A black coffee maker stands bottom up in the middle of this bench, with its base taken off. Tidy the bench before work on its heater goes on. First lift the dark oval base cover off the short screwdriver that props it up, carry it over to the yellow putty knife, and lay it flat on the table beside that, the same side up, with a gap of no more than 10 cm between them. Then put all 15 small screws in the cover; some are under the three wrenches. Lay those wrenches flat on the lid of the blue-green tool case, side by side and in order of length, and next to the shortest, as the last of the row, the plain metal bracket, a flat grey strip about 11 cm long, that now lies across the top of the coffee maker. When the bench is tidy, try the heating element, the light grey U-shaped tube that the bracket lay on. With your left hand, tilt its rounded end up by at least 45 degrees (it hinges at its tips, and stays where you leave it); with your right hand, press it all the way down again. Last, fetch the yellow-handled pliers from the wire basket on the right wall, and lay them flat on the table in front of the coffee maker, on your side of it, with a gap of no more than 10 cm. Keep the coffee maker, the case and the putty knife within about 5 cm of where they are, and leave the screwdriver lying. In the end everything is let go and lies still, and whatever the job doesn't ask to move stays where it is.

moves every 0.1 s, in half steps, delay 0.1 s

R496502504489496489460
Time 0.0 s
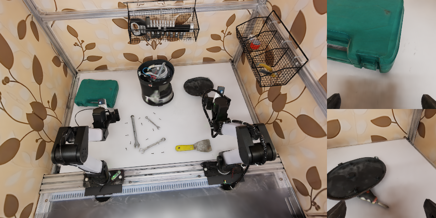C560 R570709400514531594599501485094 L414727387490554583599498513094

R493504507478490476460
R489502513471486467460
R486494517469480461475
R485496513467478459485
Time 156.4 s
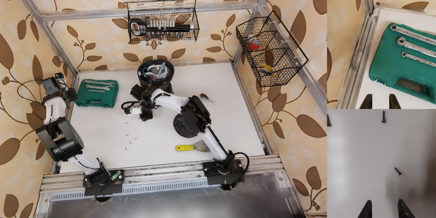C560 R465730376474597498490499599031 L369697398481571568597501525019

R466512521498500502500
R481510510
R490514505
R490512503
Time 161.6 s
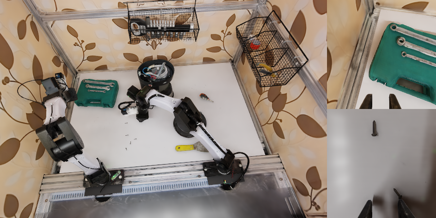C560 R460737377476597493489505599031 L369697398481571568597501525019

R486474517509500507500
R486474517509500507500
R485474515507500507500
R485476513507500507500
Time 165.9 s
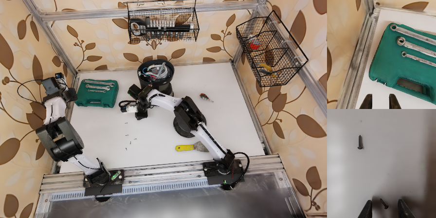C560 R457738381466594496489500599031 L369697398481571568597501525019

R500506500
R500506500
R500506500
R500506500500502498469
R500506500500502498469
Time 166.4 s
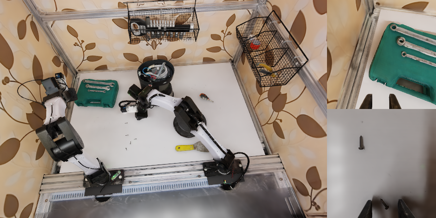C560 R457738381466594496489501599012 L369697398481571568597501525019

R500506500500502498488
R500506500
R500506502
R500506502
R502506502
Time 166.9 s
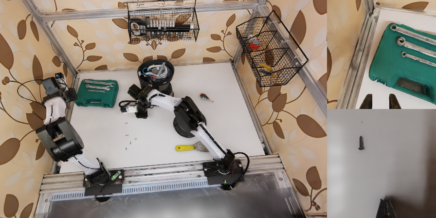C560 R456738381466594496489500599000 L369697398481571568597501525019

R504506500
R504504500
R504504500
R504504500
R502504500
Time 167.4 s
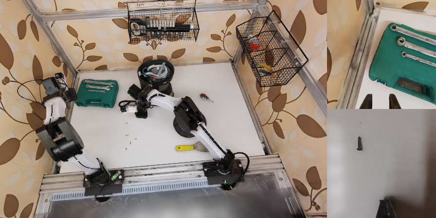C560 R456738382466594496490500599000 L369697398481571568597501525019

R502504498
R502504498
R502504500
R502504500
R502504500
R502504498
R502504498
R502486498500498500530
R502468498500498500530
R502468496498498500520
R500470498
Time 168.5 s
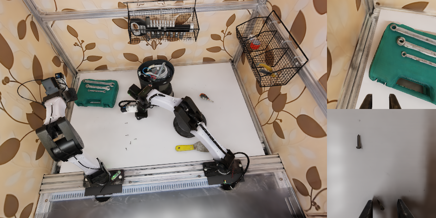C560 R457737382467594496490500600029 L369697398481571568597501525019

R498478498
R500486496
R498484496
R496484498
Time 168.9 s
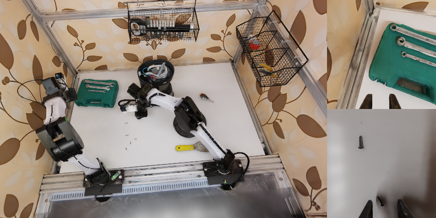C560 R457736381467594496490501600029 L369697398481571568597501525019

R496486498
R496488498
R496490498
R496490498
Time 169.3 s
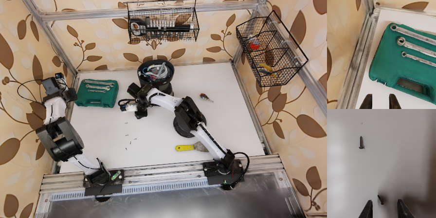C560 R457735381467594496490501599029 L369697398481571568597501525019

R496492498
R498494498
R498496498
R500496500
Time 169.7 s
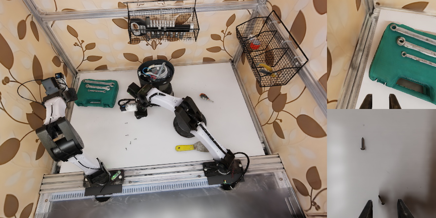C560 R457735381467594495489501599029 L369697398481571568597501525019

R500496500
R500496500
hold
hold
R500496500
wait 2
R500496502
R498494502
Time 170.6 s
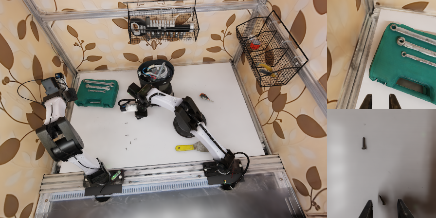C560 R457735381467594495489502599029 L369697398481571568597501525019

R498494502
R498494502
R504496500
R506498499
R506496497
R502492500
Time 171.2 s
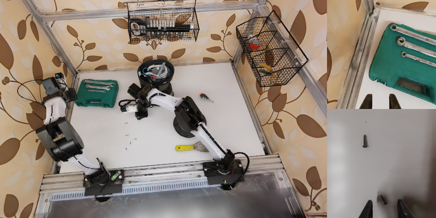C560 R458736380467594494489502599029 L369697398481571568597501525019

R498490504
R498490504
R498492504
R500492502
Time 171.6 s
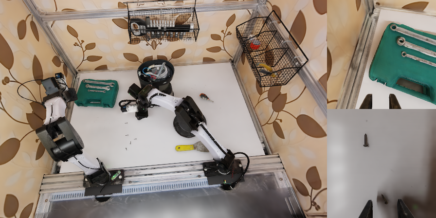C560 R458736380467594495489502599029 L369697398481571568597501525019

R500492502
R498492502
R500496502
hold
R500508500
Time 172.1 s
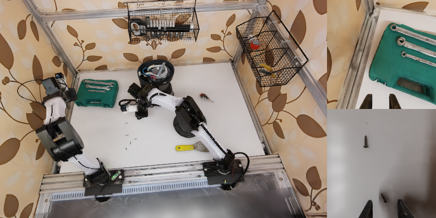C560 R458734380466594495489501599029 L369697398481571568597501525019

R500514502
R500518500
R502522500
R502524500
R502522500
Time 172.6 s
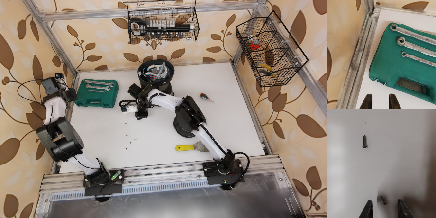C560 R457736380466594496489501599029 L369697398481571568597501525019

R500522500
R502520500
R502516500
R502514500
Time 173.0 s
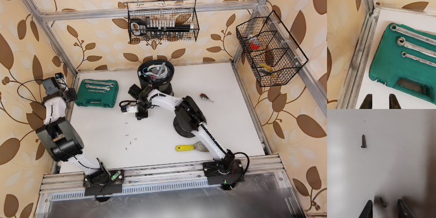C560 R457737381465594496489500599029 L369697398481571568597501525019

R502514498
R502514498
R502514498
R502514498
R502514498
R502514498
R502514498
R502514498
R502514498
R502512498
R502512498498500498470
R502512498498500498470
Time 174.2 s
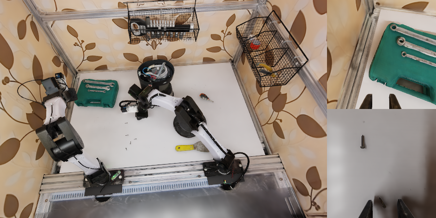C560 R457737381465594496489500599020 L369697398481571568597501525019

R502512498498500498489
R502510498
R502506498
R502504498
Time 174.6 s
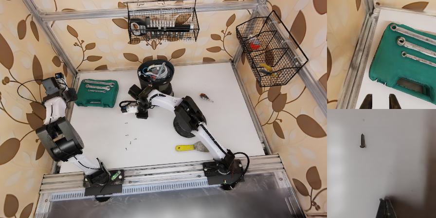C560 R457738381465594496489501599000 L369697398481571568597501525019

R502504498
R502504498
R502504498
R502504500
R502504498
R502504500
R502504500
R502504498
R502504498
R502504500
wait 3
R502484498500502498528
R502468498500500498528
R502468498500500498519
R498468502
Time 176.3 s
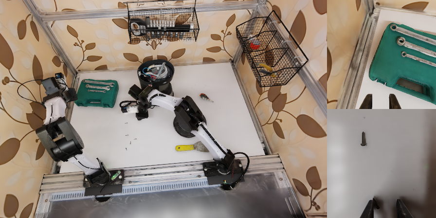C560 R458738380467594494489502599027 L369697398481571568597501525019

R493464505506500505500
R489462507505500507500
R489462509507500507500
R489462509507500507500
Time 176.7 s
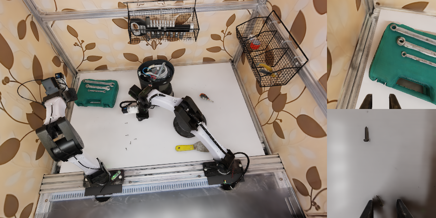C560 R459738379469595493489504599027 L369697398481571568597501525019

R489464509507500507500
R491466507505502507500
R493470505506502505500
R495472506504502504500
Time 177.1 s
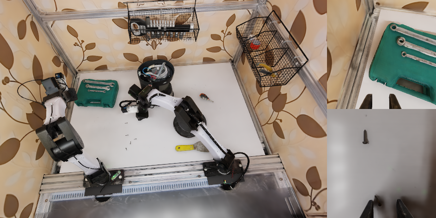C560 R458738380468595494489503599027 L369697398481571568597501525019

R495474506
R496474504
R496480502
R498490500
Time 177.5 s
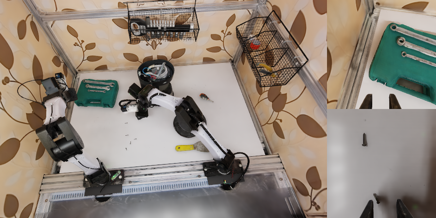C560 R458735381467594495489501599027 L369697398481571568597501525019

hold
R502506498
R502506498
R502506498
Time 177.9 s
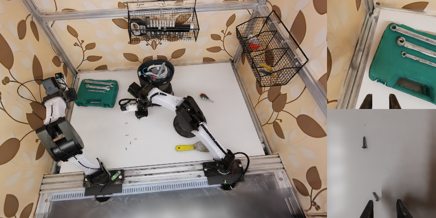C560 R457733381466594496490500599027 L369697398481571568597501525019

R502506498
R500506498
R502506498
R502506498
R502506500
R500506498
R502482498500498498500
R502460498
R501462492501498494500
R501478488503498490500
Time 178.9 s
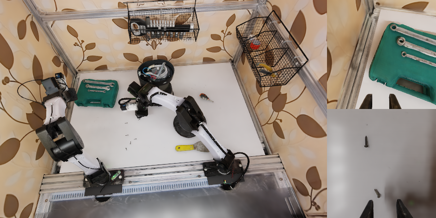C560 R457729381466594496490500599027 L369697398481571568597501525019

R505516484501498486500
R508542481499496484500
R501544484499496488500
R503552490497498490500
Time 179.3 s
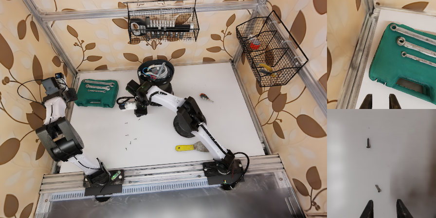C560 R458727380469595498489499599027 L369697398481571568597501525019

R505558492497498490500
R503564492497498492500
R501560492497498492500
R499558494497498494500
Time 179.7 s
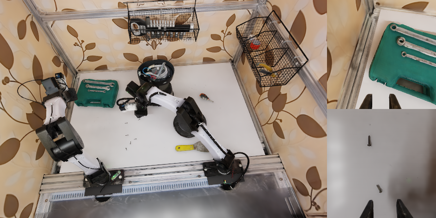C560 R459730380471596498489499599027 L369697398481571568597501525019

R496556496
R496558496499498494500
R499560494497498494500
R497558494497498494500
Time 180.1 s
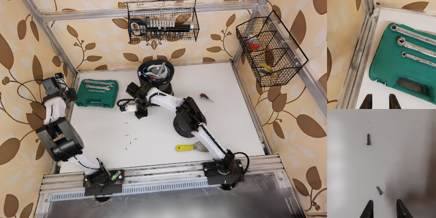C560 R458731380470596498489499599027 L369697398481571568597501525019

R499558494497498494500
R499556492497498494500
R499552492497498494500
R499548492497498494500
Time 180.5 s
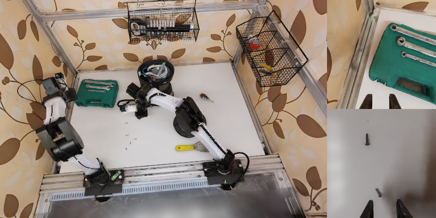C560 R458733380470596498489499599027 L369697398481571568597501525019

R499546492497498494500
R499546492497498494500
R501542492497498494500
R501528494
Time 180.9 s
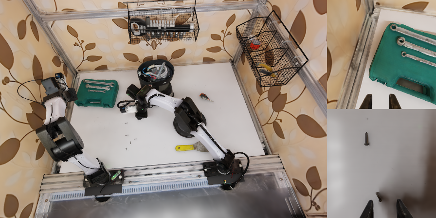C560 R458736380472596497489500599027 L369697398481571568597501525019

R500510498
hold
R498496502
R498496502
hold
R498496502
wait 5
R498498502500500502472
